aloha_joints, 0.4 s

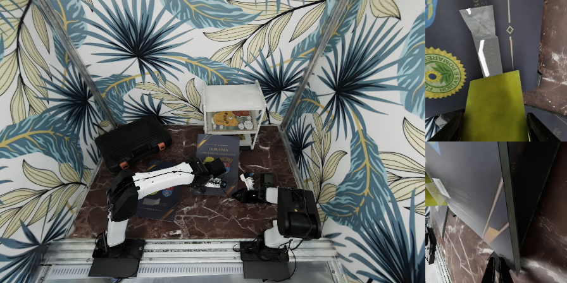R joints -5 88 25 -10 -50 -4, 238 -193 26, 25 76 -61, 23 -65 -72, 7. L joints -59 115 95 -60 -25 43, 277 -20 115, 42 7 -90, -90 19 -40, 69. Camera -116 -67 895, 63 -1 -78, 2 -100 3
[-1.037, 2.005, 1.663, -1.051, -0.435, 0.749, 0.73, -0.095, 1.534, 0.440, -0.175, -0.880, -0.070, 0.07]

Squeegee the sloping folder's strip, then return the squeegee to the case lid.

[-1.037, 2.005, 1.663, -1.051, -0.435, 0.749, 0.58, -0.101, 1.556, 0.405, -0.166, -0.829, -0.077, 0.06]
